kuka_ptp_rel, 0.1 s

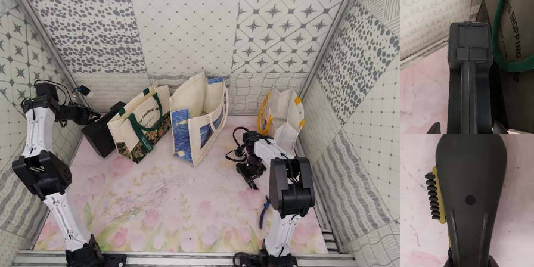R joints 6 108 74 -58 0 -20, 325 -276 35, -6 0 -100, 42 -91 -2, 26. L joints 21 128 135 -66 37 44, 527 401 232, 60 -42 -68, -56 -83 2, 45. Camera -112 -74 885, 63 2 -77, 1 -100 -1

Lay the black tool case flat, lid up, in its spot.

R: PTP_REL {A1 -0.02, A2 0.31, A3 -0.16, A4 0.42, A5 0.00, A6 0.03}
R: GRIP(0.0)
L: GRIP(46.0)
